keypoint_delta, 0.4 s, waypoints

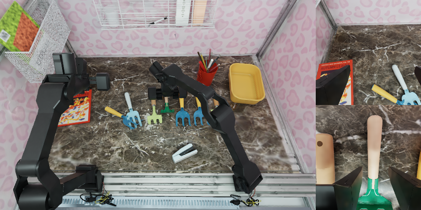R 28 780 510, -1 98 17, 100 0 5, 35. L -277 541 451, 0 65 76, 100 2 -1, 85. Camera 813, -2 86 52, 100 2 0

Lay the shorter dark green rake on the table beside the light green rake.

R550402453501494525501494525 L500500500500500499500500500
